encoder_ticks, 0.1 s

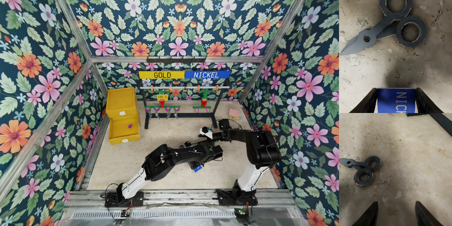R joints 4 104 51 -15 -56 -64, 332 -146 53, 15 83 -54, 98 -19 -2, 52. L joints -70 131 107 -69 -16 -101, 193 -85 35, 24 14 -96, 51 -86 0, 51. Camera -117 68 886, 63 -1 -77, -1 -100 0
2090,3237,2630,1876,1415,1323,52,1249,3541,3271,1267,1868,901,51

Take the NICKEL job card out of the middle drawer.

2090,3237,2630,1876,1415,1323,53,1247,3554,3251,1285,1856,897,45
